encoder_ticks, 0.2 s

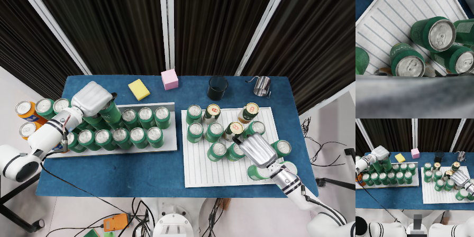R joints 27 -56 1 -106 -95 62 -31, 369 -261 162, 19 20 -96, 66 70 27, 85, tips -28 78 137, -35 147 143, -42 84 99, -60 84 95, -65 80 62. L joints -59 -42 -5 -103 64 34 23, 489 248 248, 10 -9 -99, 77 -62 13, 62, tips 18 84 133, 32 136 144, 34 83 89, 46 79 72, 62 74 65. Camera 198 -12 861, 38 0 -93, 1 -100 0
2357,1410,2062,841,972,2750,1690,85,-28,78,137,-35,147,143,-42,84,99,-60,84,95,-65,80,62,1377,1573,1993,871,2775,2437,2306,62,18,84,133,32,136,144,34,83,89,46,79,72,62,74,65

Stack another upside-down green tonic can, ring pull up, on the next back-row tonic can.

2358,1412,2062,838,975,2747,1686,92,-28,78,137,-35,147,143,-42,84,99,-60,84,95,-65,80,62,1378,1572,1994,877,2772,2439,2308,14,18,84,133,32,135,144,34,83,89,46,79,72,62,74,65
